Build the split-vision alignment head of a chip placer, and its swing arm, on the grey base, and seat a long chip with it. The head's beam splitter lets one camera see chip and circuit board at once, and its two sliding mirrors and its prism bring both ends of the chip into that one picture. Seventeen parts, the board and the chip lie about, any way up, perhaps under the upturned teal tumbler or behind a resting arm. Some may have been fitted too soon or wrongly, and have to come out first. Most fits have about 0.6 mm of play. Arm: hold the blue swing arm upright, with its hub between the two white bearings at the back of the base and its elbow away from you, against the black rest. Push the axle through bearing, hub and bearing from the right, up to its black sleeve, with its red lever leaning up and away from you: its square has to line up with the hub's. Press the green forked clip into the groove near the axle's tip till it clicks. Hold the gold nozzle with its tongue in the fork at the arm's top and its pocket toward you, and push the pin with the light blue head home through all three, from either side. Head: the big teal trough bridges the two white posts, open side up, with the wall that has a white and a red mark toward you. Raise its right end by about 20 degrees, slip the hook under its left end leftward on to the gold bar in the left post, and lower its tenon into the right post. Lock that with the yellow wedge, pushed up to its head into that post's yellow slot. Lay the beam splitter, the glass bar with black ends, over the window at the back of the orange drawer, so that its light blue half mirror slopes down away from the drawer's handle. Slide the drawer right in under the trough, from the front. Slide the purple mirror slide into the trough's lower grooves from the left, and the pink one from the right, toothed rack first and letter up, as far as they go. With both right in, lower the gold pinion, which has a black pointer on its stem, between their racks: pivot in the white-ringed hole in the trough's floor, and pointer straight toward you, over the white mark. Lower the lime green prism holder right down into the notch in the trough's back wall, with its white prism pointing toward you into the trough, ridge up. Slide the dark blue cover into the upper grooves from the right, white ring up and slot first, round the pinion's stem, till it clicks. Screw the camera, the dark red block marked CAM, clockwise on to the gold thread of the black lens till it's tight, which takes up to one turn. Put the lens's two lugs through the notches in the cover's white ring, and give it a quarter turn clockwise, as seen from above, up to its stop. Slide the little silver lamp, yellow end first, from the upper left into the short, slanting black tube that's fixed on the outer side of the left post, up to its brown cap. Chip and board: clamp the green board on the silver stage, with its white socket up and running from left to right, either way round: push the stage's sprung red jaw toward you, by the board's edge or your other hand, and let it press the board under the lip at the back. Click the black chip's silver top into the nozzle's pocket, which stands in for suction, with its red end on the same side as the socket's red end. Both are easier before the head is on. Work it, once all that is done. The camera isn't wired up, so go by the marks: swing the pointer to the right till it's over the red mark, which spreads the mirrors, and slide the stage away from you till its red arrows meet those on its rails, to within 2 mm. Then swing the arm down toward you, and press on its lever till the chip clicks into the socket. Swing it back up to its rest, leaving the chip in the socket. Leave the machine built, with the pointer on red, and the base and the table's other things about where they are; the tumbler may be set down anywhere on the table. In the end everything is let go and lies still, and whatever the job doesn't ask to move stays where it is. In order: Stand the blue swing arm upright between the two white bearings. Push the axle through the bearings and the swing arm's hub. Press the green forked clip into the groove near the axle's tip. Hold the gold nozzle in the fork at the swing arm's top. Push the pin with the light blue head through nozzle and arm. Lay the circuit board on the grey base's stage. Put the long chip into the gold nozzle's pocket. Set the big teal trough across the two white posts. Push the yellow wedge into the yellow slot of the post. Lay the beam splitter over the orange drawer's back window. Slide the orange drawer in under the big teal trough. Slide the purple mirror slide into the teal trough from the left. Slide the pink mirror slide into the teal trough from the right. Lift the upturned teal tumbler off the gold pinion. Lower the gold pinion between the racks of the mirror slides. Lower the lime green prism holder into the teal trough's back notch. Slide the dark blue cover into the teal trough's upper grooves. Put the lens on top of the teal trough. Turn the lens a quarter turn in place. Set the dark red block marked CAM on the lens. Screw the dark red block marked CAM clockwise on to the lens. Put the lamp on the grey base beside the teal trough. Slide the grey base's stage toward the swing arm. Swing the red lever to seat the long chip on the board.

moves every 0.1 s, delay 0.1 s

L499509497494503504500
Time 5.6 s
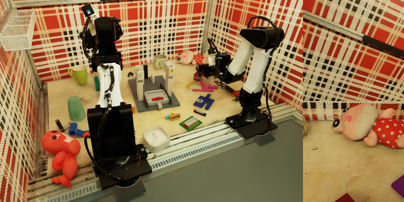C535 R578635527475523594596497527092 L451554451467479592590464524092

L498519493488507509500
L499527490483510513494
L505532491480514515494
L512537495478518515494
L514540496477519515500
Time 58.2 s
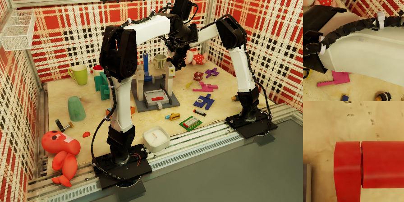C535 R533647536485584551597502525009 L548580479552550570585459466038

L520489461495514496500
L523489456494516496500
L519489464495513497500
L516489463495514496500
L515490460494514497500
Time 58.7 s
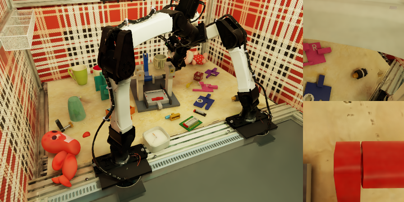C535 R533647536485584551597502525009 L557577465563552557577454456038

L517489453493516496500
L515489461495514497500
L512489460495514496500
L511489458494514497500
L512488450493516497500
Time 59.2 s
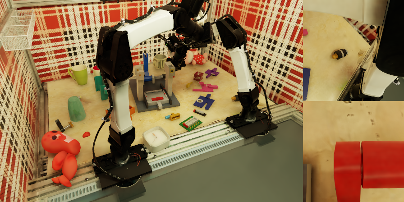C535 R533647536485584551597502525009 L561575453572554544570450449038

L510489459495514497500
L507488459494514496500
L506489457493514497500
L507487450493516497500
L506488459494514497500
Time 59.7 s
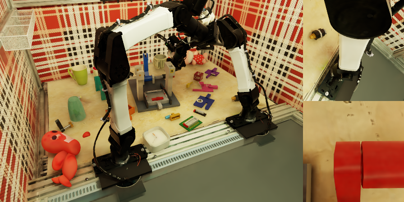C535 R533647536485584551597502525009 L565573440578555530561445443038

L502488458494514497500
L500488456493514497500
L500487449492516497500
L500488458494513497500
L497487458494514497500
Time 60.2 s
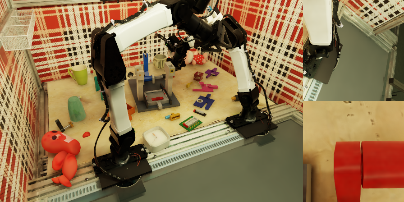C535 R533647536485584551597502525009 L566568423582555512550439438038

L495487456493514497500
L495487451492515497500
L495487458494513497500
L493487464494512498500
L493489470495510498500
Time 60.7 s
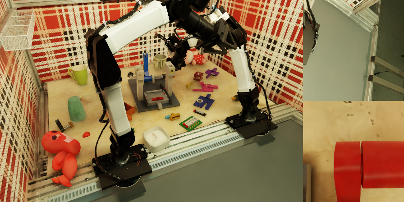C535 R533647536485584551597502525009 L565565411584554499541435437038

L493491471495510498500
L493494473495509499500
L493493476495508499500
L494494479496507498500
L495493481497507498500
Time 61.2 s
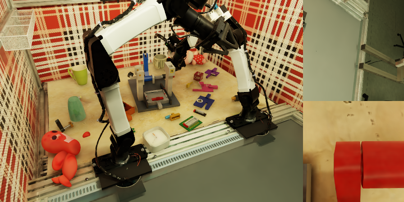C535 R533647536485584551597502525009 L563562404584554491536432437038

L495494482497507498500
L495495482497507499500
L496495482497507498500
L496495484497506498500
L497495488498505498500
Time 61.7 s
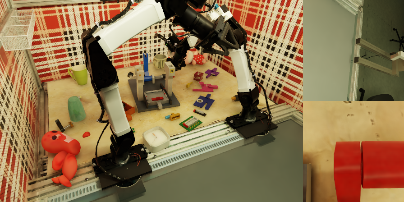C535 R533647536485585551597502525009 L562561400584553487534431437038

L497497490498504499500
L498497491498504499500
L498497491498504498500
L498497492499504498500
L499498493499503499500
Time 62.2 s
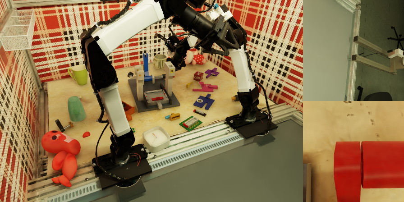C535 R533647536485585551597502525009 L562560399584552485532429437038

L499499495
L500501498
hold
hold
L500502501
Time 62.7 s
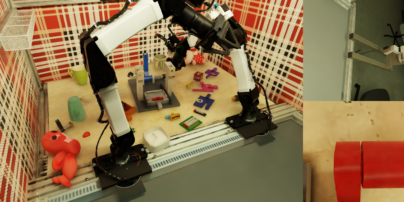C535 R533647536485585551597502525009 L561560397584551482530429437038

L500502501
L500502501
L500502501
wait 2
L500502501
R499500499
R498500499
R498500499
R498500499
R498499499
R497499499
R497499499
R496499499
R496499499
R495499499
R494499499
R494499499
R494499499
R493499499
R493499499
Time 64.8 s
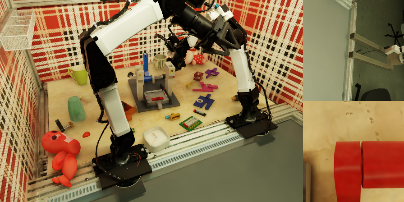C535 R533647535486585551597502523009 L561560397584552483531429437038

R492500499
R492501499
R491502499
R490502499
R489503499
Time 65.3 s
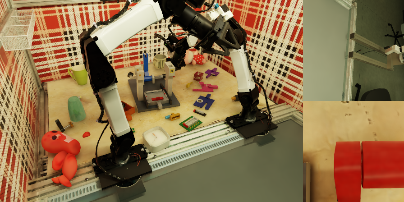C535 R533646535488584552597500523009 L561560397584552483531429437038

R488503498
R487503498498499503492
R486503498498499503492
R484504497498499503492
R485504498499498503492
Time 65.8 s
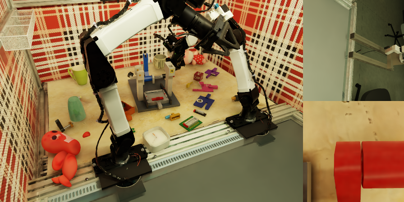C535 R532646535489585552597498523009 L561560397584552483531429437038

R486504498499498504492
R488504499499498504492
R488504499499498504492
R488504499499498504492
R488504499499498504492
R489504499499498504492
R491503500500499503492
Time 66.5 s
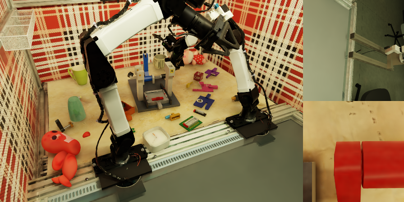C535 R531646535489585552597499523009 L561560397584552483531429437038

R492503500
R492503500
R493502500
R493502500
R493502500
R493502500
R493502500
R493502500
R493502500
R493502500
R497502502
R500502504
R502502505
R505502506
R508502506
R509501505
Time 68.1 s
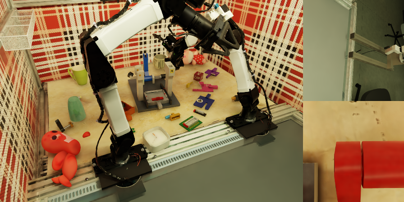C535 R531647535487585551597500524009 L561560397584552483531429437038

R512500506
R516499506
R516498506501502499492
R516497505501503498492
R516496505502503497492
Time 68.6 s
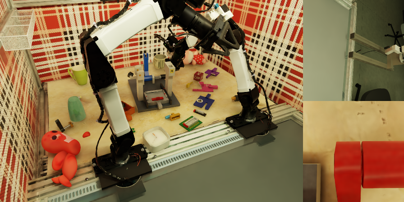C535 R530648536483585549597505526009 L561560397584552483531429437038

R516496505502503497492
R516496505502503497492
R516496505502503497492
R515496504502503497492
R513496503502502497492
R513496503501502496492
R513496503501502496492
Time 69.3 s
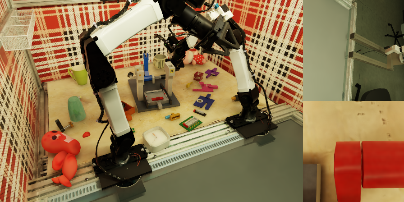C535 R531648536482585550597505525009 L561560397584552483531429437038

R511497502501502496492
R508497502501502497492
R505498501
R503499501
hold
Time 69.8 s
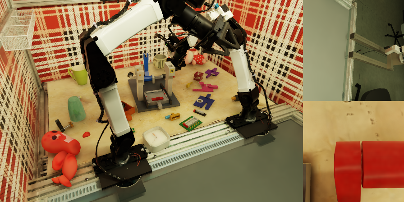C535 R533647536485585551597502525009 L561560397584552483531429437038

hold
hold
R498500499
R490499496500499502492
R490499496
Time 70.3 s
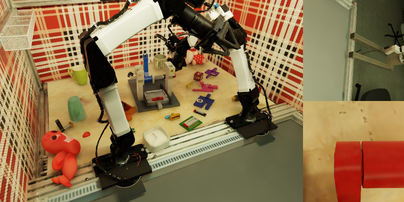C535 R535647536488585551597500523009 L561560397584552483531429437038

R489498497
R490498497
R490498498
R489498498
R489498498
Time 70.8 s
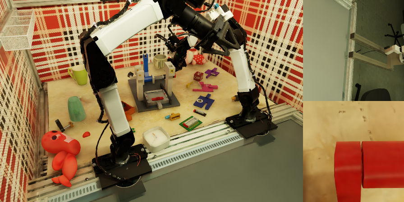C535 R535648536488586550597500523009 L561560397584552483531429437038

R488498498
R488498498
R487498498
R487498498500498502492
R486498498500498502492
R486499498500498503492
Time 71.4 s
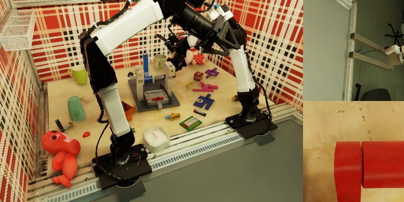C535 R535647536489586551597499522009 L561560397584552483531429437038

R485499498500498503492
R485499498500498503492
R484500497500498503492
R483500497500498503492
R482500497500498503492
R481500497500498504492
R480500497499498504492
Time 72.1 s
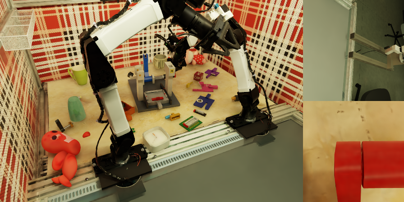C535 R535647535490585551598498522009 L561560397584552483531429437038

R479501497499497504492
R477501496499497504492
R475502497499497505492
R475503497499497506492
R475504497499497506492
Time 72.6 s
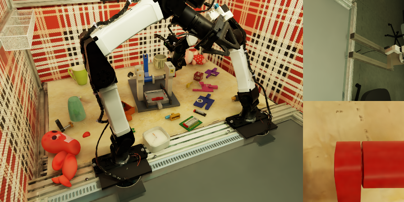C535 R535646535492585552598496522009 L561560397584552483531429437038

R475504497499497506492
R475504497499497507492
R476504497499497507492
R476504497499497507492
R476504497499497507492
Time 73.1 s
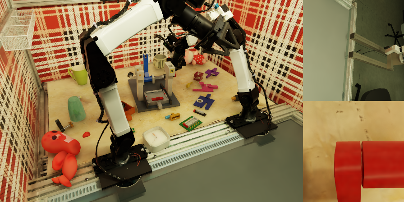C535 R535646535493585552598495521009 L561560397584552483531429437038

R477504497499497507492
R478504498500497507492
R478504498500497507492
R478504498500497507492
R478504498500497507492
R478504498500497507492
R478504498500497507492
R478504498500497507492
R478504498500497507492
R478504498500497507492
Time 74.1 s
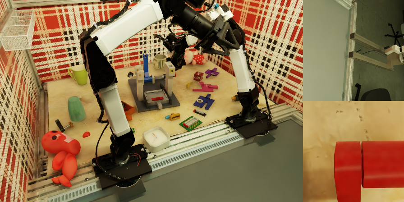C535 R535646535494586551598495521009 L561560397584552483531429437039

R478504498500497507492
R500500500500500500492
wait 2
R498501499
R500502501499499502492
R502502503499499504492
R502503504499499504492
R503504505499498506492
R503503506500497507492
R503502505500498506492
R503499504501498504492
R504496503
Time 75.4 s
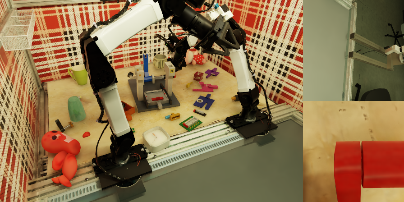C535 R534648536488587548597501523009 L561560397584552483531429437039

R504496503
R504495503
R504496503
R504495502
R503495502
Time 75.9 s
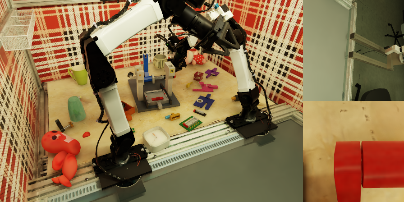C535 R534648536486586549597502524009 L561560397584552483531429437039

R502495501
R502495500
R502495500
R502495500
R502496500
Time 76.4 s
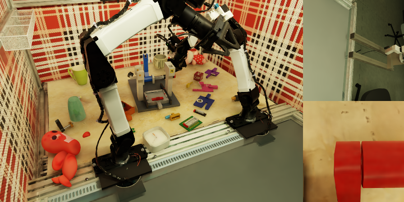C535 R534648536486586550597502525009 L561560397584552483531429437039

R502496500
R502496500
R501497500
R499497501
R499498501
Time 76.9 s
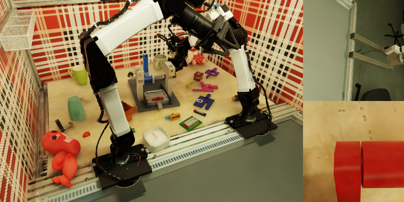C535 R535648536486586549597501525009 L561560397584552483531429437039

R498498501
R498498501
R498498501
R498498501
R498498501
R498498501
R498498501
R498497502
R498496502501502501492
R498496502
R498496502
R498496503
R497496503
R495496502
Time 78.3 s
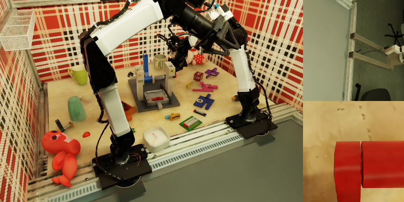C535 R535648536487586549597502524009 L561560397584552483531429437039

R493496500501500501492
R494496501
R495498501
R494498501
R493499501
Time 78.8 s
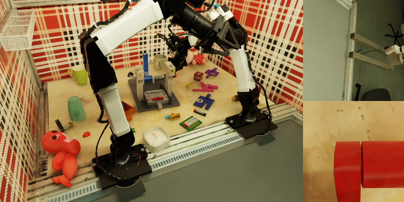C535 R535647536487586549597502523009 L561560397584552483531429437039

R493499501
R492499501
R491499501
R491499500
R490500500
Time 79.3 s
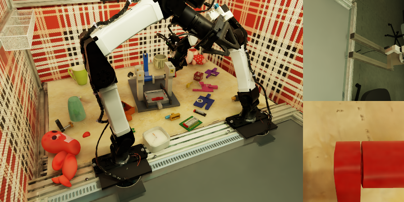C535 R535647536488586549597501523009 L561560397584552483531429437039

R489501500
R488501500
R488501500
R489502500
R489504500
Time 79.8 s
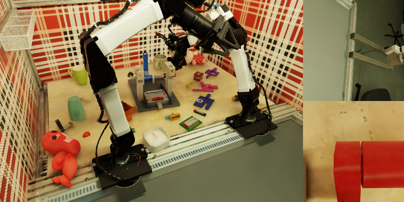C535 R534646535488586550597500523009 L561560397584552483531429437039

R489504500
R489504500
R489505500
R489505501
R489505501
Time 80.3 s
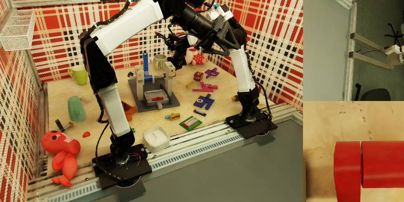C535 R534645535489586550597500522009 L561560397584552483531429437039

R490505501
R491504500
R494502501
R497501502
R501500502
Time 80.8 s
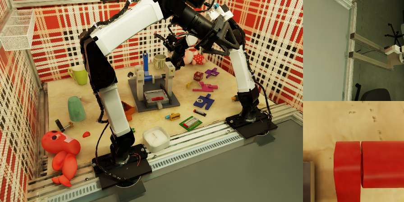C535 R532647535487586550597502523009 L561560397584552483531429437039

R502500502
R502499502
R502499502
R502499502
R501500502
R501499501
hold
R499500500499499499492
R498500500498499498492
R498500500497499498492
R499500499497500498492
R501501500496501498492
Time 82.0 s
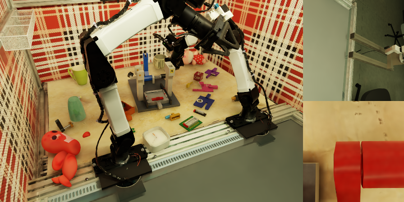C535 R530647536486586548597501525009 L561560397584552483531429437039

R502501501496501499492
R501501501496501499492
R500502500496501500492
R498501498499501501492
R496500496501501501492
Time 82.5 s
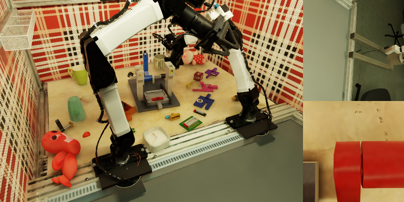C535 R530647536488588545597500526009 L561560397584552483531429437039

R496500496503501502492
R497499498505501503492
R496499497506501503492
R496497496506501503492
R497497498504502502492
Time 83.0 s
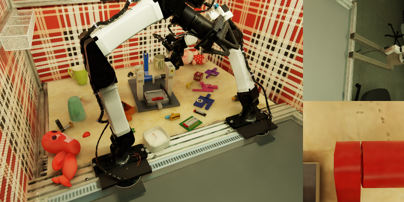C535 R530647536486587547597502526009 L561560397584552483531429437039

R498497499502502501492
R498497499501502500492
R497497499500502500492
R497497499
R497497499
R497498499
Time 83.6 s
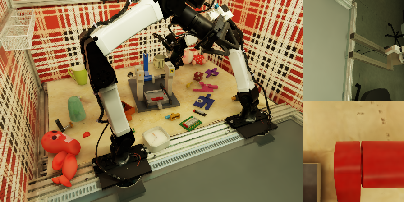C535 R530647536486587548597501526009 L561560397584552483531429437039

R497499499
R498499500
R498500500
R497500500
R497500501
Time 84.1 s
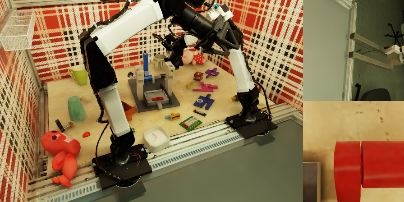C535 R530647535487587548597501525009 L561560397584552483531429437039

R497500501
R497500501
R498500501
R498500501
R498500501
R495500500
R493500499500500502492
R492500499
R490500498
